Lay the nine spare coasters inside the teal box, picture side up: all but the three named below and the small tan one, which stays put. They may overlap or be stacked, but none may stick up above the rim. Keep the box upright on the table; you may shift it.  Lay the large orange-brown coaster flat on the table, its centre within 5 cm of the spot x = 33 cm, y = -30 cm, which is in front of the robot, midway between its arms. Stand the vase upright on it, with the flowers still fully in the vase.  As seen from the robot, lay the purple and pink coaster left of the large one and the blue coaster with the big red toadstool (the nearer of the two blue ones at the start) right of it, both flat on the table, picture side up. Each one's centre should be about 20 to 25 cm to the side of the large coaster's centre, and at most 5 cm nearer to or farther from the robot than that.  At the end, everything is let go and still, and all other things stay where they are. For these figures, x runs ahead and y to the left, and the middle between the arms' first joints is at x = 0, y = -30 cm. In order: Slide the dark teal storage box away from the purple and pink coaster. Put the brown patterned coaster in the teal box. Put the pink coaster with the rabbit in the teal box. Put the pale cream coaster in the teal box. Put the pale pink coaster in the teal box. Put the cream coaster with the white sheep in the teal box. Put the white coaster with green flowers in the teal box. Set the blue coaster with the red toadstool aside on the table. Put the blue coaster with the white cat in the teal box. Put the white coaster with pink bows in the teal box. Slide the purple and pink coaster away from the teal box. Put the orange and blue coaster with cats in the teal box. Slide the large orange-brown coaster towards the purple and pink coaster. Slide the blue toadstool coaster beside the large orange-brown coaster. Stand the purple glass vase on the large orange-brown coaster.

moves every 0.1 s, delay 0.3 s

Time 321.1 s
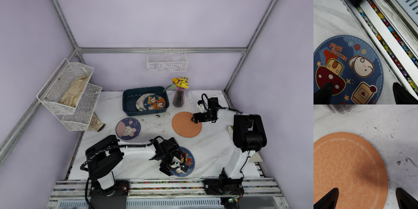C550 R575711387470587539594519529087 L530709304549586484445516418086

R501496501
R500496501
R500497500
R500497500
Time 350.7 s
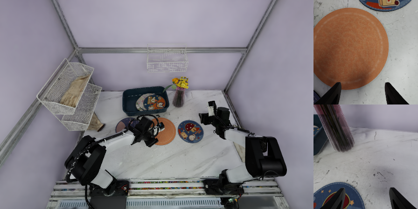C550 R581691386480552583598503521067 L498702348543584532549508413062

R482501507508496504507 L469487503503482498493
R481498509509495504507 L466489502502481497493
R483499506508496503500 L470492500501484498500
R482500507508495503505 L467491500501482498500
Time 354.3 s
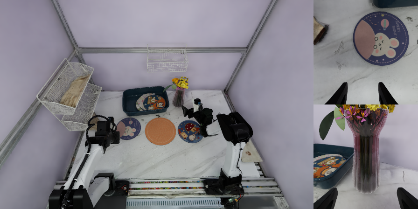C550 R557689405458510590591500542090 L439693346501584555600499500043

hold
hold
hold
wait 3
R498501503
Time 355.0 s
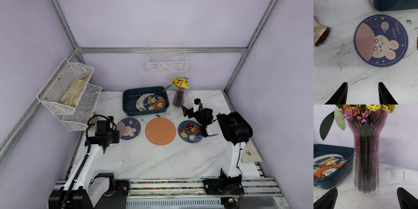C550 R557689405458509590591500542090 L439693347501583556600499500043

R496501507
R492501516501500500500
R489500523502500501500
R488502528
R487504529501501501500
R488504529
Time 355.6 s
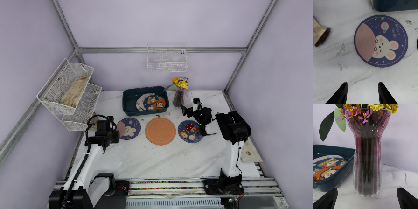C550 R554689409457507590590500543090 L439692347501583556600499500043

R490505528500502501500
R493506524
R495506522498503500500
R495506520497503500500
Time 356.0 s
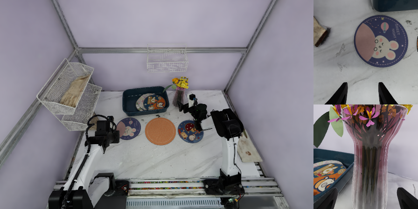C550 R549689417455503589589499545090 L439692347501583556600499500043

R495505520497503499500
R495506519497503499500
R496507518496503499500
R499508514496502499500
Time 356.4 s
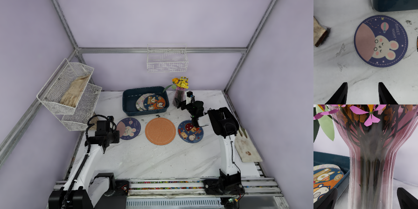C550 R546688425455502589589499545090 L439692347501583556600499500043

R500509510496502499500
R502509506496502499494
R503508504497502499494
R503506503497502499488
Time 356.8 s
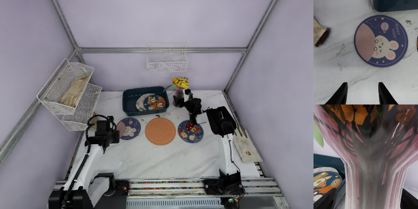C550 R544688429455502590590499545090 L439692347501583556600499500043

R502506502498502500489
R502506502497501500494
R501506501
R500505501
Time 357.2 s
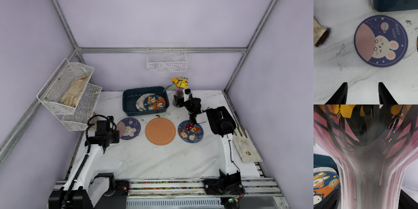C550 R545689430457503590590499543076 L439692347501583556600499500043

R500504501
R500503500
R500503500499500500494
R500503500499500500494
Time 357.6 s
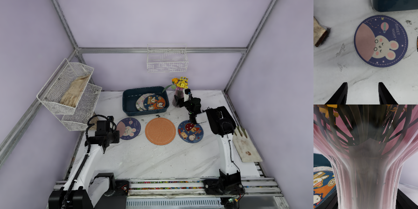C550 R545690430458504590591500542075 L439692347501583556600499500043

R500503500499500500494
R500503500499500500504
R500503500
R500502500
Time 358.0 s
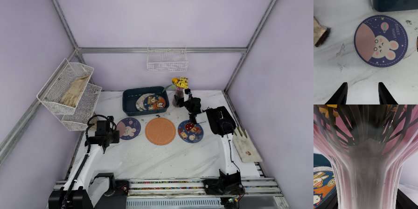C550 R545690430458504590591500542075 L439692347501583556600499500043

R500502500
R500502499
R500502499
R500502500
R500501500
R500499500
R500493500
R500488500
R500481499
R501474499
R501473498
R500471498
R500471499503500500500
R500471499504500500500
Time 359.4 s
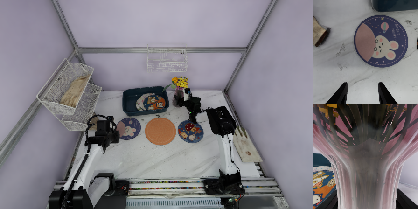C550 R545689430458507590591501542075 L439692347501583556600499500043

R500472499505500500500
R500472498505500501500
R500472498505500501500
R500472498505500501500
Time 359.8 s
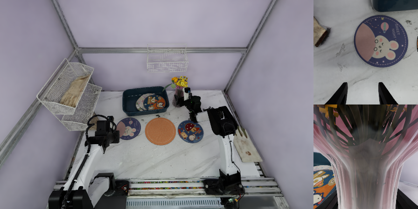C550 R545689430458509590591501542075 L439692347501583556600499500043

R500473499506500501500
R500474499507500501500
R500474499508500501500
R500475499508500501500
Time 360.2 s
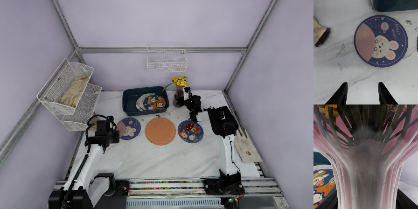C550 R545689430458511590591502542075 L439692347501583556600499500043

R500475500508500501500
R500475501509500501500
R499476502509500501500
R500476502508500502500
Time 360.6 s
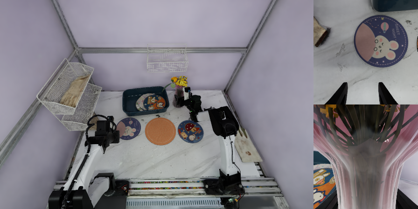C550 R545689429458513590591502542075 L439692347501583556600499500043

R499477502508500502500
R499477502508500501500
R499477502508500501500
R499480502507500501500
R500484501506500501500
R500490501504500501500
R500497501
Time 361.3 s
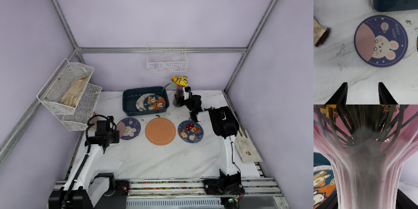C550 R545686430458510590591501542075 L439692347501583556600499500043

hold
R500503501
R500503501
R500503501
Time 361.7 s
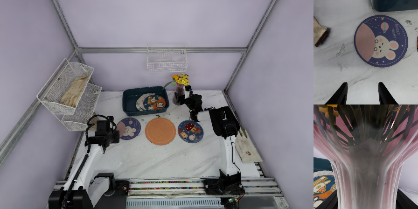C550 R545682430458505590591500542075 L439692347501583556600499500043

R500503501
R500503501
R500503501
R500503501
R500503501
R501503496
R502503490499501500500
R505504476499503500500
R506504462499504500500
R507501454500505500500
R505494453502506500500
R505490467504505501500
R504490467505506501500
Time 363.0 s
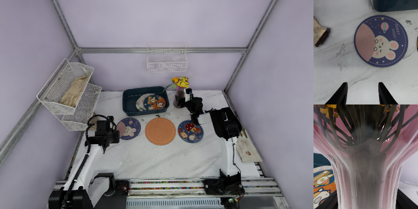C550 R545686420459510591591501541075 L439692347501583556600499500043

R505493464504507501500
R506499469502507501500
R501501466501507500500
R499501465502508501500
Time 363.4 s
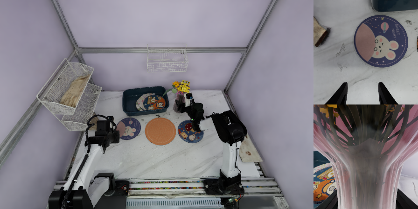C550 R545683409463507593593500537075 L439692347501583556600499500043

R502502470501507501500
R498502468501507501500
R497501466501509501500
R501503472501509501500
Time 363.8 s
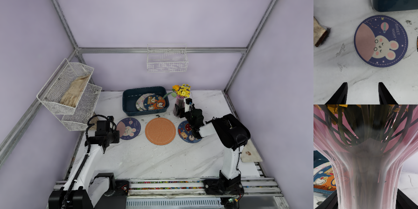C550 R542683399466507594594499534075 L439692347501583556600499500043

R495504470500508501500
R493505470500509501500
R500507476499510500500
R493507474499509500500
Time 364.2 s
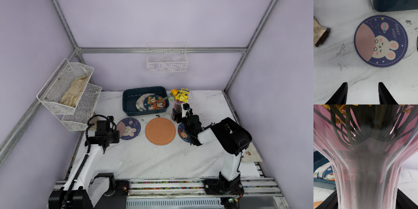C550 R536682390468505595595498532075 L439692347501583556600499500043

R490507474499510500500
R498509479499511500500
R491510478499510500500
R489510479498511500500
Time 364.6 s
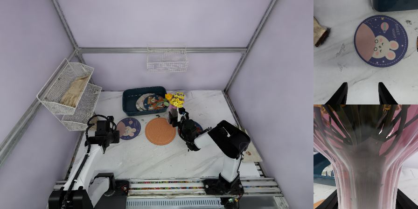C550 R530681383473504596596498527075 L439692347501583556600499500043

R496511486498510499500
R490512487497509499500
R487516489497509498500
R484519490496510498500
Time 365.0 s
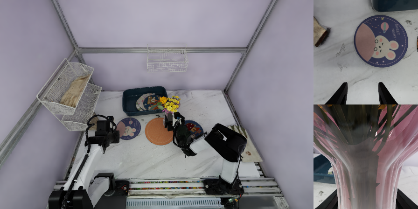C550 R522679375477502597597498523075 L439692347501583556600499500043

R479526489495509496500
R480532490493508494500
R482536492492508492500
R487539495492508491500
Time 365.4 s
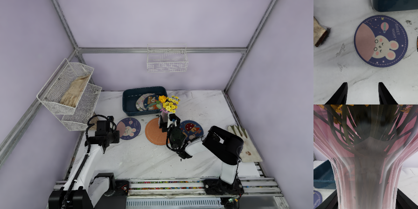C550 R515674371482497598598503518075 L439692347501583556600499500043

R489541496492507490500
R496547498492505490500
R500550499493504489500
R503550500493503489500
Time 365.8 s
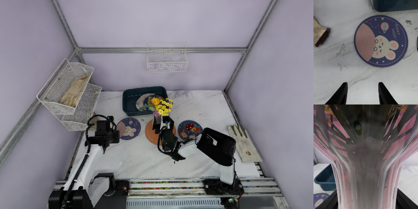C550 R507674368486496599599505514075 L439692347501583556600499500043

R504546501494503491500
R504539500495502492500
R504535500496502494500
R504534500496502494500
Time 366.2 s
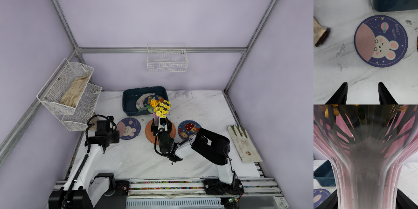C550 R506680368488500599599502512075 L439692347501583556600499500043

R504534500495502493500
R504533500495502493500
R503531499495501493500
R503531499495501493500
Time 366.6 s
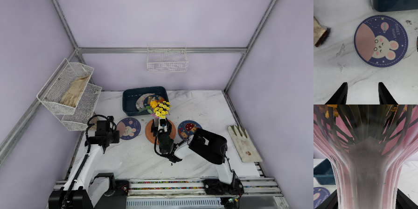C550 R506682368489499599599502511075 L439692347501583556600499500043

R503532499495501493500
R503532499495501493500
R503529499495501493500
R503520499496501494500
R504510499498501496514
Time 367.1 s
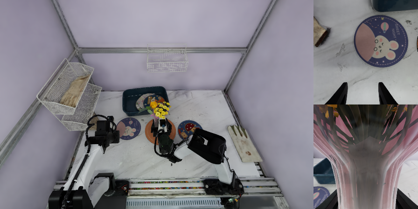C550 R506685368489500599599501511075 L439692347501583556600499500043

R503505499499501498508
R503507499498501497500
R502513499496500493500
R502514499496499492500
